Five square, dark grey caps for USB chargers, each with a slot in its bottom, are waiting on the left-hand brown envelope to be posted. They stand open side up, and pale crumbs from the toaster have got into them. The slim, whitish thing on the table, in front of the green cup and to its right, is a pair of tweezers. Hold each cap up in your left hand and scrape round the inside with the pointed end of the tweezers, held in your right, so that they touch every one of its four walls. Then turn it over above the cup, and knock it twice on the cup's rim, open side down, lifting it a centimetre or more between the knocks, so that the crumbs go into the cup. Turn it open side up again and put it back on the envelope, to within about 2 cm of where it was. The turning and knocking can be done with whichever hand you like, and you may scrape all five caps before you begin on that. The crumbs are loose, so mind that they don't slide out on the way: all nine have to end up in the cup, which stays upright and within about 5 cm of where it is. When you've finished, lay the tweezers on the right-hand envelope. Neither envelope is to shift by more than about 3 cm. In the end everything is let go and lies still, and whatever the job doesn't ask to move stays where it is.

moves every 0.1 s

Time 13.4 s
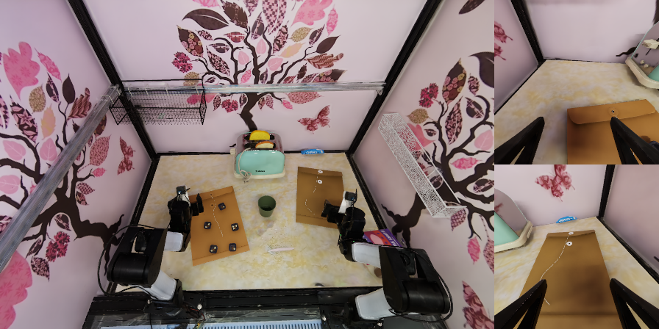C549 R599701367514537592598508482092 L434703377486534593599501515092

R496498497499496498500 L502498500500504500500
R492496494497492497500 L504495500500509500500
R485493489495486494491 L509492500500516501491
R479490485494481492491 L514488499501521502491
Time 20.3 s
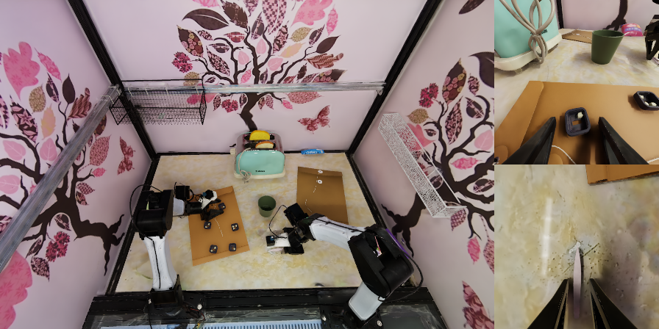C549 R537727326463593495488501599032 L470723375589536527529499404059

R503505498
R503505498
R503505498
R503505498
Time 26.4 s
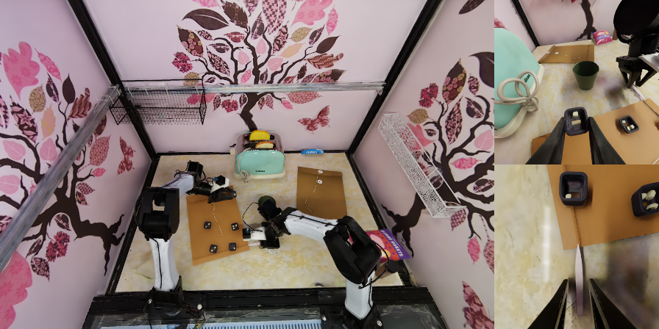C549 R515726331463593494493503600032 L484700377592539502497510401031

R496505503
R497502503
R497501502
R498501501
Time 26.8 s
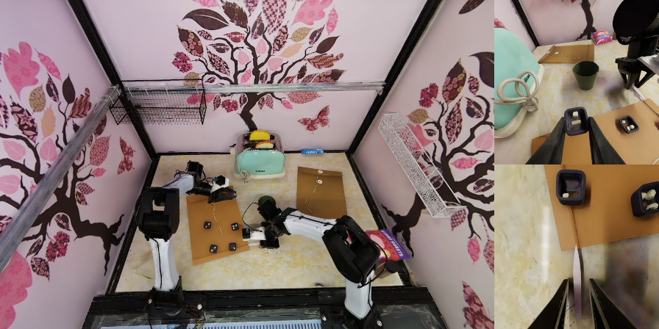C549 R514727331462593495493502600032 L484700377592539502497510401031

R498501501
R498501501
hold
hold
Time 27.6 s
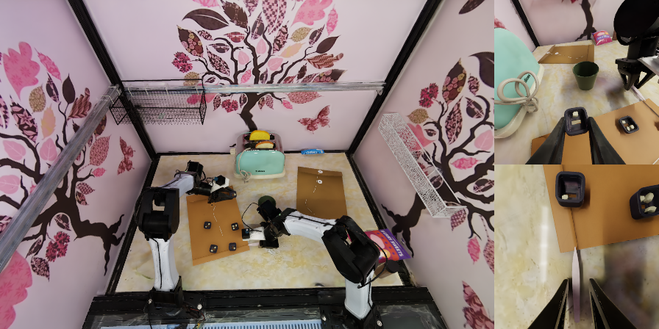C549 R514727332462592496492501600022 L484700377592539502497510401031

R500501499499500500468
R501501499499500500488
R501501499499500500492
R501501499499500500492
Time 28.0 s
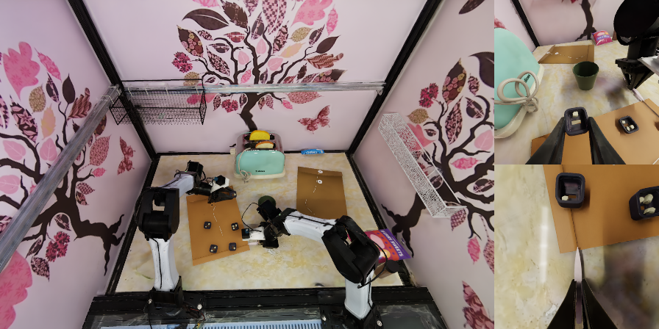C549 R514727332462592496492501600009 L484700377592539502497510401031

R501501499499500500492
R506497499
R510494500
R516490500
R520486500
R524478501
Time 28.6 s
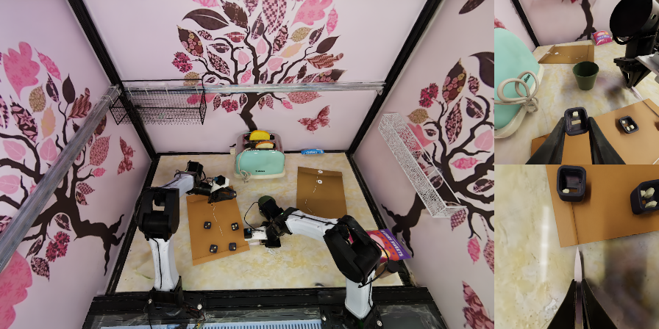C549 R517727332462592495492502600009 L484700377592539502497510401031

R524470502
R524459504499501504492
R525451505498502507492
R520453504498502509492
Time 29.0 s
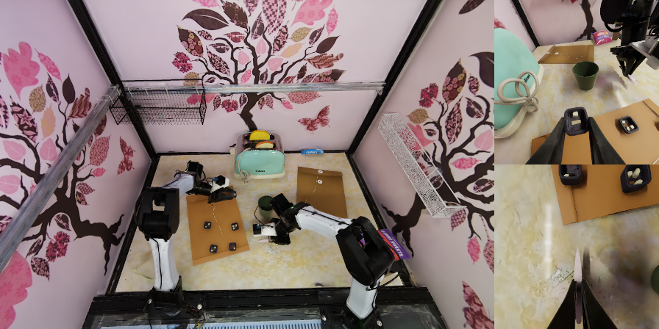C549 R526720333462592493495506600009 L484700377592539502497510401031

R519451503496502512492
R518449501495503515492
R514452500496502515492
R516449500496504518492
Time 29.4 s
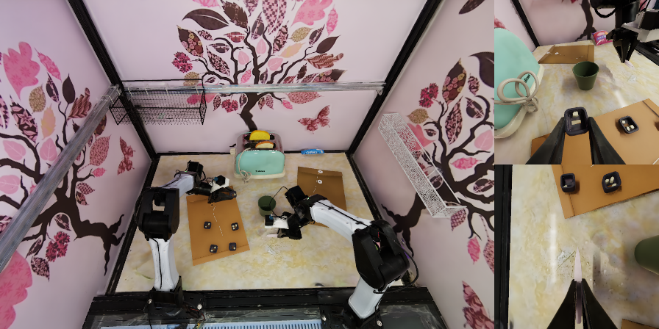C549 R534711334453588489500512599009 L484700377592539502497510401031

R515446499495505521492
R511453498496504518492
R512449499497505520492
R512446499498506522492
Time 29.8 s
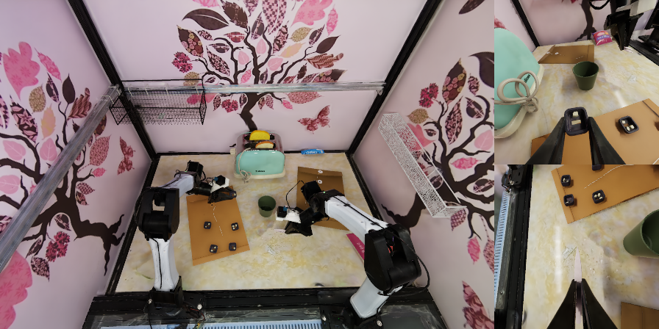C549 R540702335440579488505519598009 L484700377592539502497510401031

R512445499499507524492
R512445501500508523492
R504456499484520515492
R498467497467533508492
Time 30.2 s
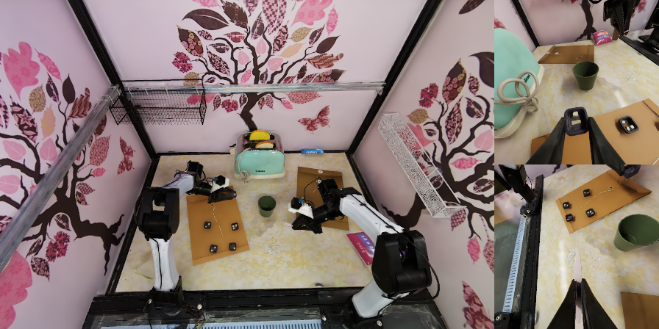C549 R545694336427568491516529594009 L484700377592539502497510401031

R495474497452544503492
R496478498444551500492
R497479499441554498492
R497480499439555497492
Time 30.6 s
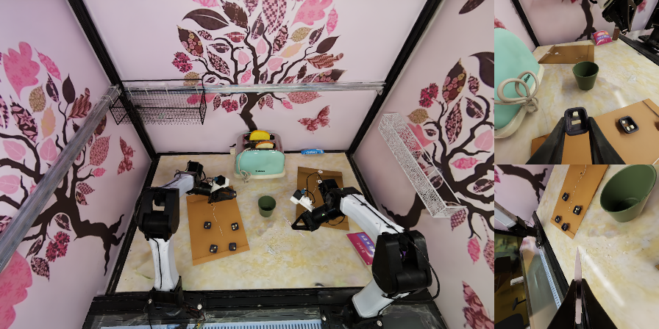C549 R545693335425566490553568551009 L484700377592539502497510401031

R497480499438556497492 L509496497499503500490
R497480500438556496492 L519492493498505500490
R498481500442553497492 L532487490497509500490
R498481501446549497492 L540484489498512500490
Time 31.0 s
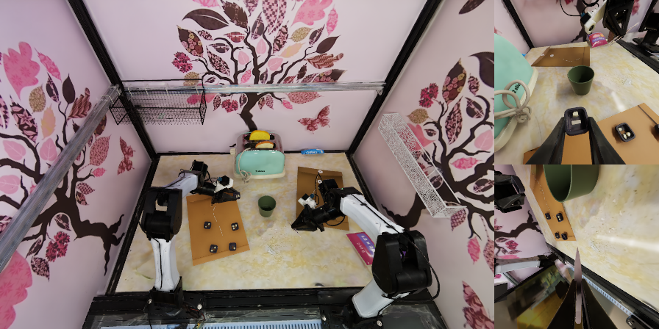C549 R545692335425565490565571474009 L491697374592539495491509401031

R498481501455542498492 L537484491497511499490
R498481501457541498492 L537492490495511500490
R498482501457541497492 L537500490493511500490
R499482502460538498492 L536506491492510501490
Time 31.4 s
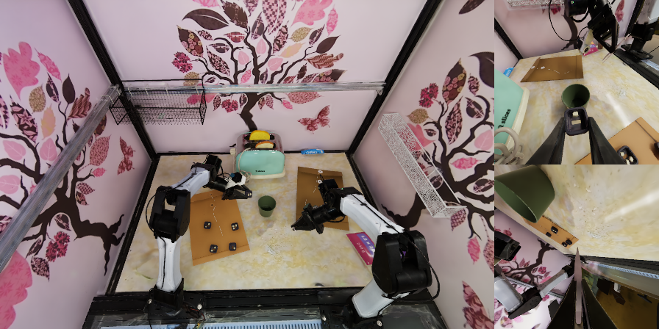C549 R545692335425565490548543424009 L503691372591538484479508403031

R499476515471529502492 L538509490492511501490
R499469528481521506492 L539509490492512501490
R498470529490514507492 L531509494494509500490
R500473532491512509492 L524511494494508500490
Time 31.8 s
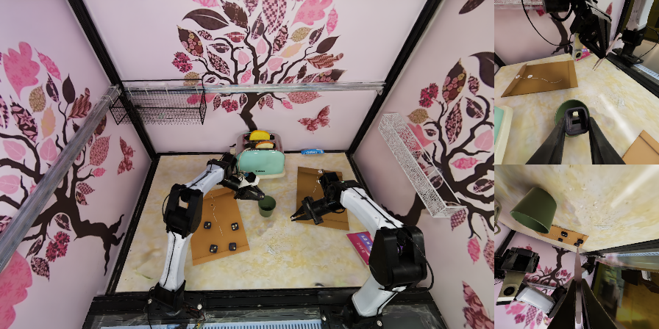C549 R544688342422562493530528409009 L516691369588537472468505405031

R500474531491510510492 L518511495494506501490
R500471537491510511492 L518511498495506500490
R501471540491510513492 L512511498496504501490
R501471539490510514492 L508512496496503501490
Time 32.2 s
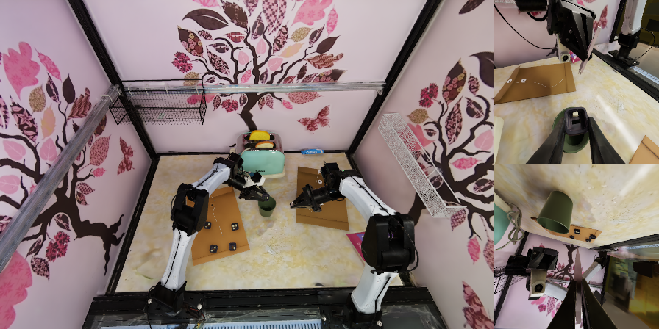C549 R544683355416554496519523404009 L520691368587537467463502407031

R501472537490509514492 L503511498496502501490
R499473538488508516492 L501511501
R497473538487507518492 L501511502
R497476530488506517492 L501511501
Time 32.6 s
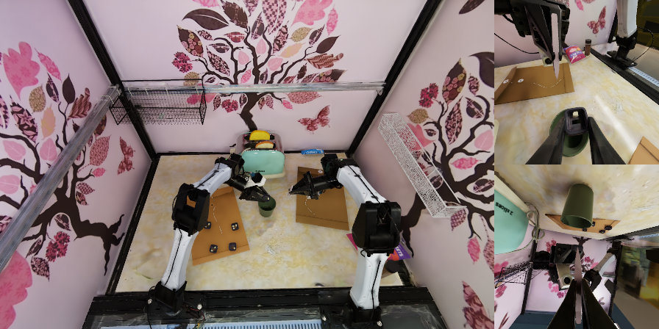C549 R544680369410543498510516402009 L520692367586536465463501407031

R485479521486502518492 L501510501
R473480515485499519492 L501506501
R476481510488499516492
R471485497490496511492
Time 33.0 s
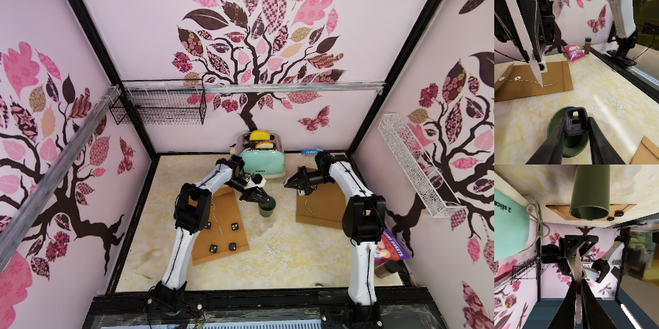C549 R539680375405530494508505400009 L521694368586536464462499407031

R472484489493495508492
R474482489496495506492
R477485490497496505492
R484488494497497504492
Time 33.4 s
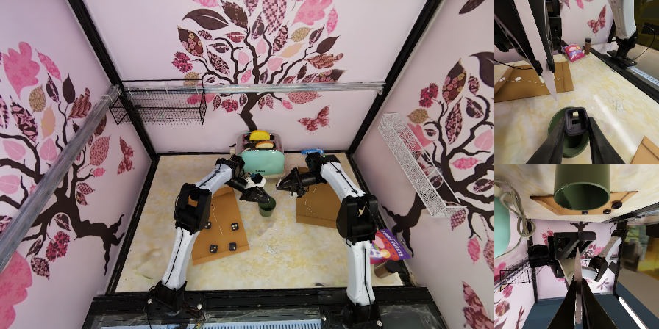C549 R531679372404526487514502401009 L521694368586536464462499407031

R488489495498498504492
R490490496498498503492
R490489495498498503492
R489490494499498503492
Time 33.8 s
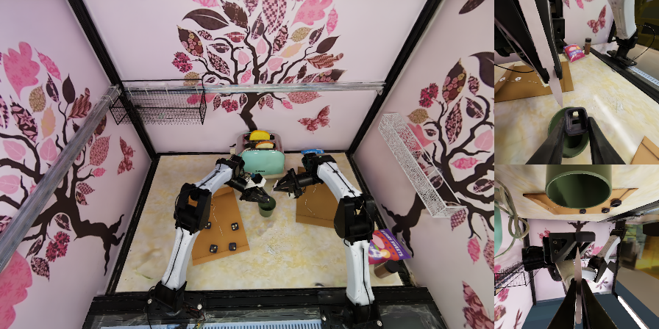C549 R528679371405526484517501401009 L521694368586536464462499407031

R489489494499498502492
R490489494499498502492
R492489495
R495489497
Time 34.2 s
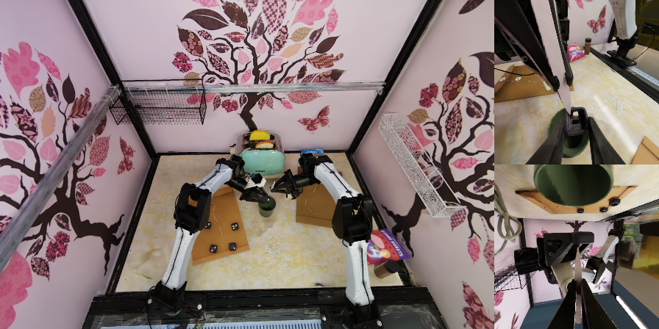C549 R525679369405526482519500402009 L521694368586536464462499407031

R497489498
R498489499
R498489499
R498489498
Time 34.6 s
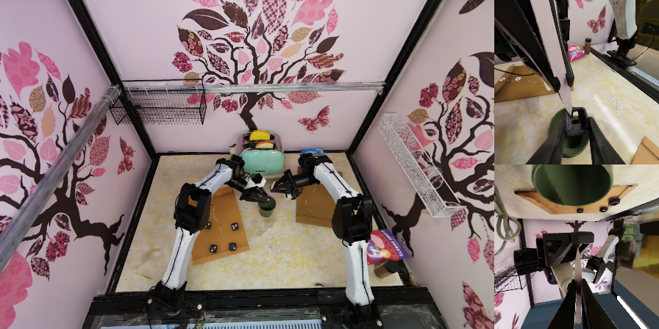C549 R525679369405526482519499402009 L521694368586536464462499407031

R498489498
R499490498
R499491499
R500492499
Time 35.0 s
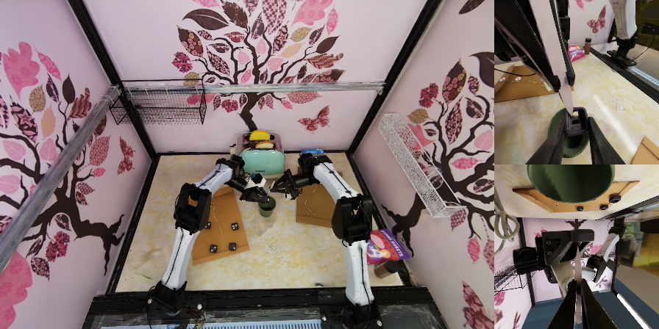C549 R524679369405524482519499402009 L521694368586536464462499407031

R500493499
R500493499
R500494499
R500494499
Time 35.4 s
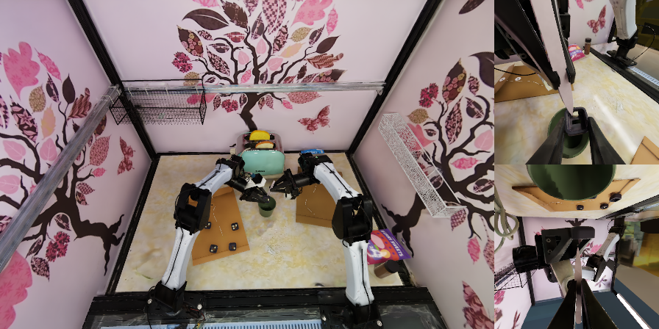C549 R524677369405524482519499402009 L521694368586536464462499407031

R500496499
hold
hold
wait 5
R496507499499499496492
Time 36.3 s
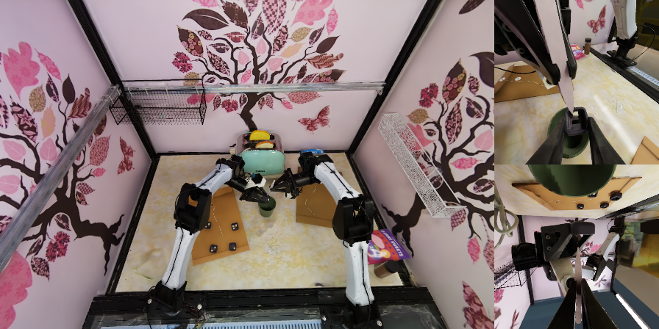C549 R524677369405524482519500402009 L521694368586536464462499407031

R492512498498498493492
R491516498500498490492
R492520498501498488492
R497521501502499489492
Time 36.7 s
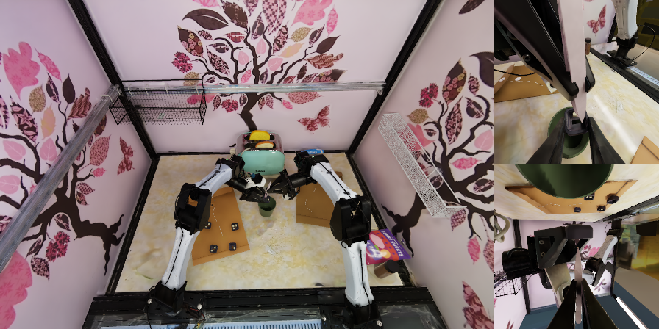C549 R521678367407529479522499402009 L521694368586536464462499407031

R500518503502499491492
R501514506506499495492
R501511508509499497492
R499511510514498499492
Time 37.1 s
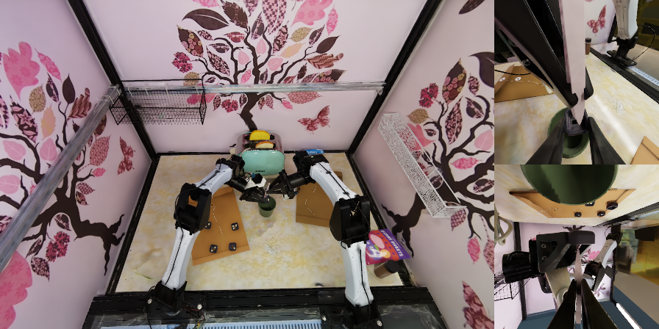C549 R521679368408533480522502402009 L521694368586536464462499407031

R497511512518496500492
R494510507513497500492
R492509501506497499492
R493509497497499497492
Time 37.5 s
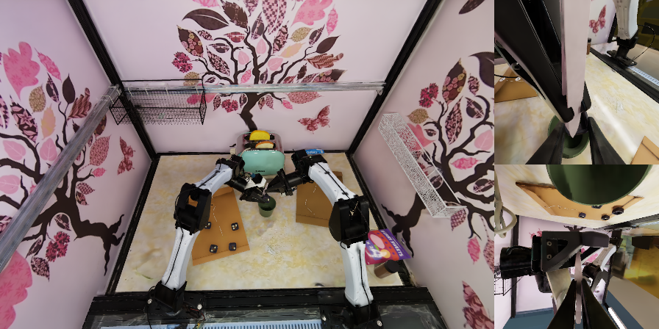C549 R518680369408533480525512404009 L521694368586536464462499407031

R496509493490501496492
R502509492484503494492
R508509491480504493492
R512509492479505492492
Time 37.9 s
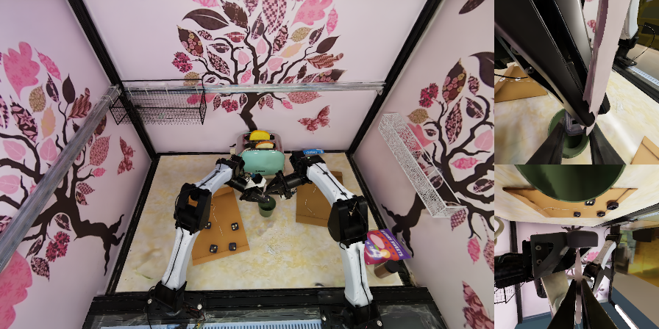C549 R518680366408533477524500403009 L521694368586536464462499408031

R516510495481506492492
R518510498485505492492
R519511500488505493492 L498500502
R518511504496503495492 L498500502
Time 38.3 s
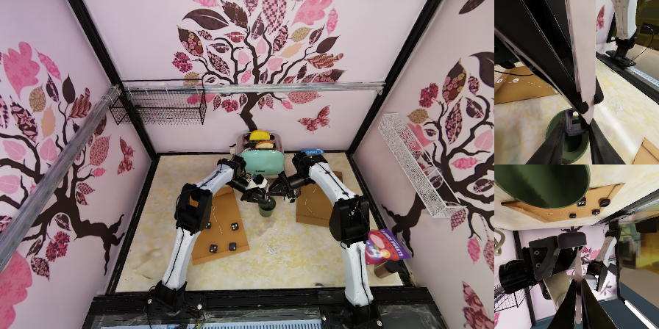C549 R521680365409534477520488403009 L522694367586536463461499408031

R515510509503502497492 L498500502
R510510512510500499492 L498500501
R506509514516498501492 L498500501
R500509514520496502492 L498500501
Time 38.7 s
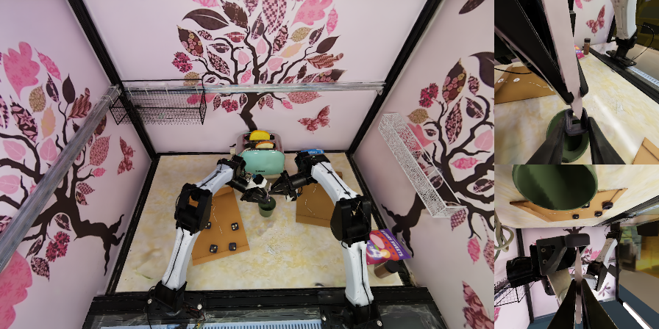C549 R523680367408534479520493402009 L522694367586536464461499408031

R496509514522495502492
R497509511517496501492
R496508510513497501492
R494508507510497500492
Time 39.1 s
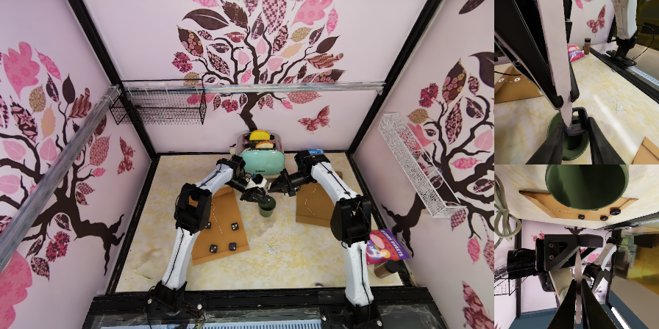C549 R522680369408534482522508403009 L521694367586536464462499408031

R491508505509497500492
R493509505507498499492
R498509502500500498492
R503508500494502497492
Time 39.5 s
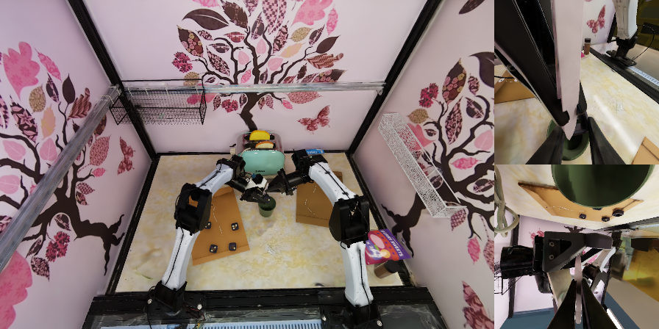C549 R519680369408534481525513404009 L521694367586536464462499408031

R505508498489503497492
R505508498490502497492
R505508499492502498492
R504507500495501498492
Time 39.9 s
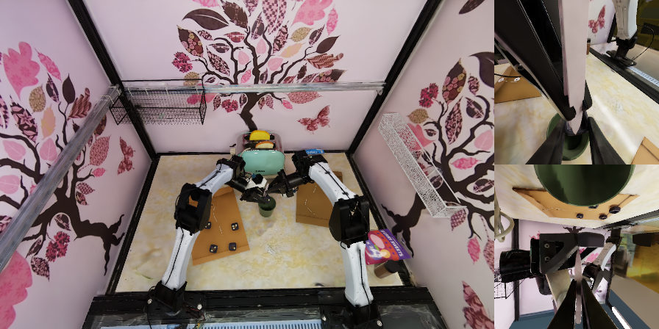C549 R520680368408534480524507403009 L521694367586536464462499408031

R504507502497501499492
R503507502497501499492
R503507503
R502507502
R502507502
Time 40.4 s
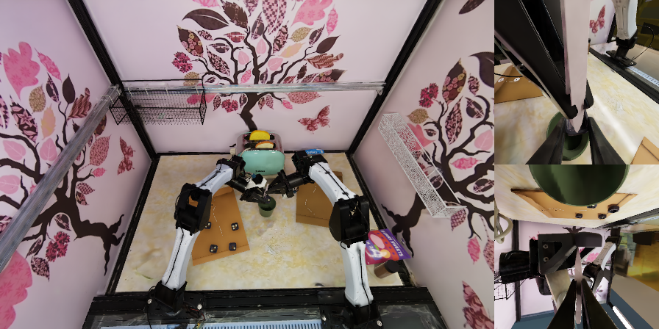C549 R520680368408534479524505403009 L521694367586536464461499408031

R501507502
R501507502
R501506502
R501505502
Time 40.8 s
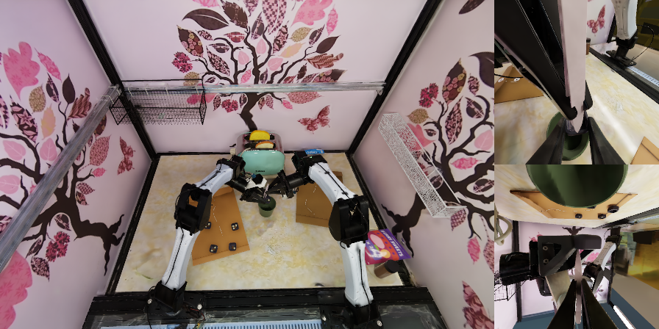C549 R520680368408534479524504403009 L521694367586536464461499408031

R501504502
R501504502
R501504501
R501504501
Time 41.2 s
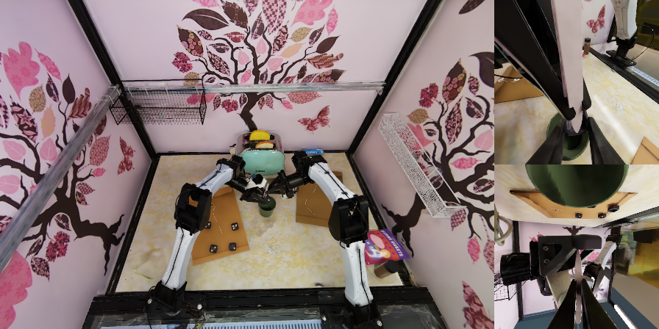C549 R520681368408533479523503403009 L521694367586536464461499408031

R501504501
R501504501
R501503501
R501504501
R501503501
R501503501
R501503501
R501503500
R501502500
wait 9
R501504498498500497492
R501507497496501494492
R501506499500500496492
R500505502504499497492
R498505504510498498492 L501498500
R496504507516497499492 L500497500
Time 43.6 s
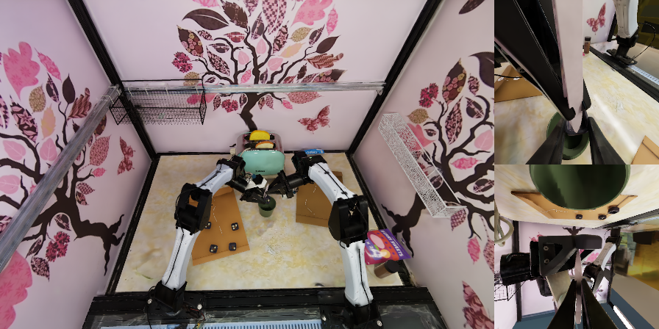C549 R520682368408534479524506403009 L521695367585537464462499408031

R493504504511497499492 L500497499
R490501499506497499492 L501495498
R490500494498499497492 L502494498
R492499491491500496492 L501494498
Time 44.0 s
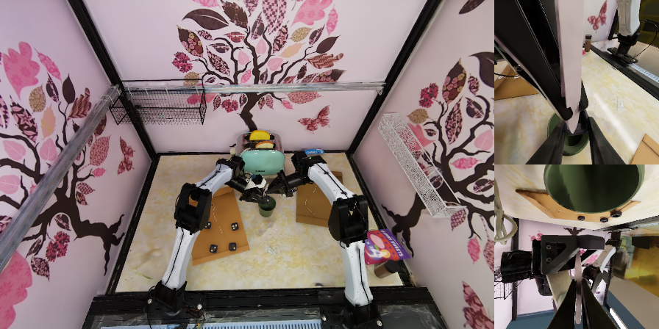C549 R519682369408534480524509403009 L520696368585538465462499407031

R496499488485502494492 L501494499
R499500485481503493492 L501494499
R504501485479504492492 L501494500
R508502484477504491492 L501495501501500497490
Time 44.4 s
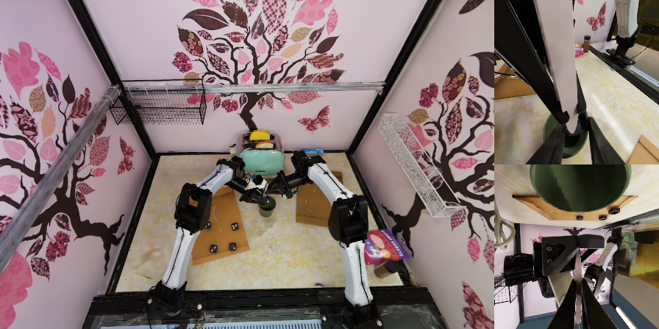C549 R519682369408534480522501402009 L521696366585538463462496408031

R511502486480504492492 L502494502502500497490
R513502489483504492492 L501494504503499497490
R512503494490502494492 L500495505503499498490
R509497498497501499492 L497501504503499502490
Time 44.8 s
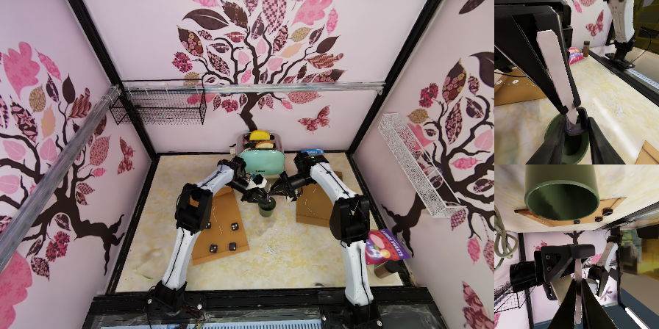C549 R523683368410538480519493402009 L522694367587533463461499408031

R503496501505499502492 L496501503502499503490
R501497504510498503492 L496502502502499504490
R496497506514496504492 L496502501501499504490
R493496507518495504492 L496501499500499504490
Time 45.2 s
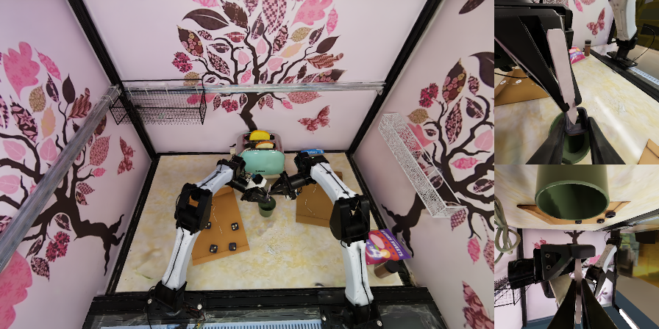C549 R523684369409537480522501402009 L522694368587534464462501408031

R490495506516495504492 L498501497499500503490
R488495504514496503492 L499501496
R488495504512496503492 L501501495
R490495503510497502492 L502501494
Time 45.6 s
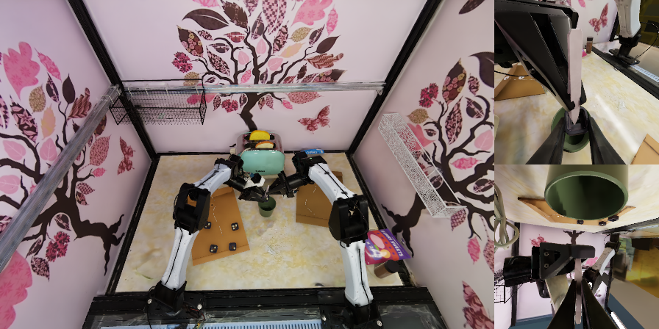C549 R521684369409537480525509404009 L520694369587537466464500407031

R494493500503499502492 L503499495
R496492498497500501492 L504499495
R497491496493501501492 L504499495
R497491497494501501492 L504499496
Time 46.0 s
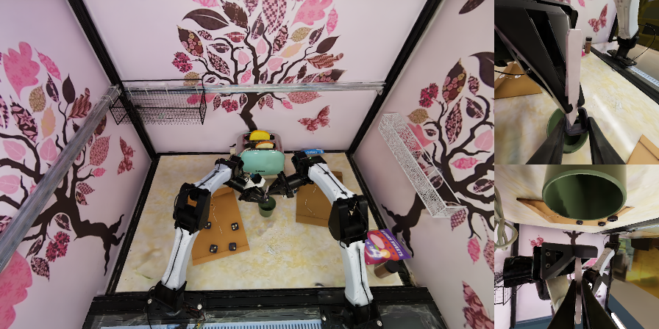C549 R521684369410538480525507403009 L520695368586537465463497407031

R497492498495501501492 L504499500
R496492499497501502492 L502499503503500498490
R496492499497501502492 L502499503503500498490
R496492499498500502492 L502499503503500498490
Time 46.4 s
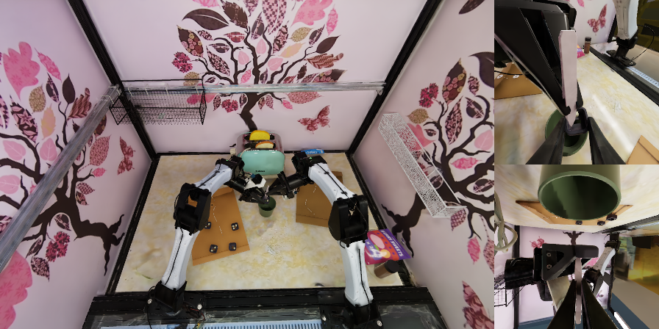C549 R521684369410538480524505403009 L520694367586537464463497407031

R496492498498500503492 L502499503
R496492498 L501499502
R496493498498500503492 L501499502
R497493498
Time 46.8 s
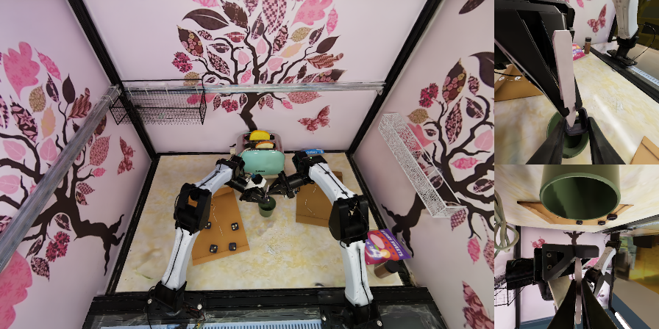C549 R521684369410538480523504403009 L521694368586536465462499407031

R497493498
R498494498
R498495498 L498501501
R498496499 L498502500
